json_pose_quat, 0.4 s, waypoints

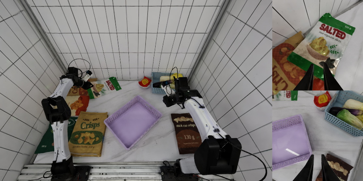R 376 -257 195, 49 24 -84, 43 -90 -1, 21. L 609 330 93, 52 -31 -79, -54 -84 -3, 20. Camera -54 -65 801, 65 0 -76, 0 -100 0
{"right": {"position": [0.376, -0.257, 0.195], "rotation": [0.067, -0.935, -0.208, -0.279], "gripper": 0.021}, "left": {"position": [0.609, 0.330, 0.093], "rotation": [0.079, 0.907, -0.273, 0.312], "gripper": 0.020}}

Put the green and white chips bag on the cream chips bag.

{"right": {"position": [0.376, -0.256, 0.195], "rotation": [0.067, -0.935, -0.208, -0.281]}, "left": {"position": [0.609, 0.325, 0.073], "rotation": [0.092, 0.909, -0.272, 0.301], "gripper": 0.021}}
